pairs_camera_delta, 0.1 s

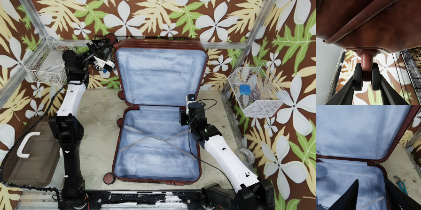R 151 36 825, -7 -32 94, 100 -7 5, 52. L -232 -295 759, 80 -60 7, 0 12 99, 46. Camera 899, 1 -62 -79

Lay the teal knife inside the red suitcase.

R: position x=+10 y=+47 z=+4 rotation rx=-7.0 ry=-2.3 rz=-4.1 grip=+9 | L: position x=+0 y=+1 z=+3 rotation rx=-1.2 ry=+0.3 rz=+0.4 grip=-8
